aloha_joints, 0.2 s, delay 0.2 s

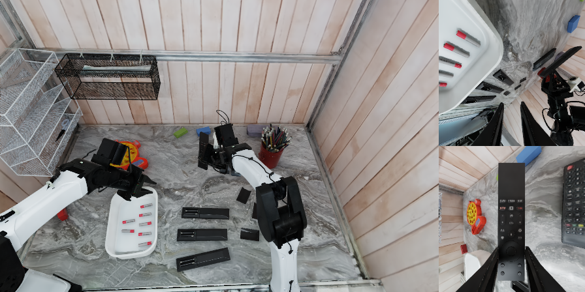R joints 22 119 93 -25 -19 36, 482 -54 116, 43 53 -73, 2 -82 -58, 41. L joints -19 87 68 -42 27 -86, 322 114 163, 26 -56 -78, 79 -34 51, 27. Camera -86 -97 879, 64 -1 -77, 2 -100 3
[-0.330, 1.514, 1.186, -0.741, 0.465, -1.497, 0.29, 0.385, 2.076, 1.629, -0.444, -0.332, 0.625, 0.43]

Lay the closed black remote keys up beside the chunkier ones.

[-0.439, 1.541, 1.285, -1.118, 0.160, -1.732, 0.29, 0.472, 2.278, 1.949, -0.713, 0.058, 0.500, 0.30]
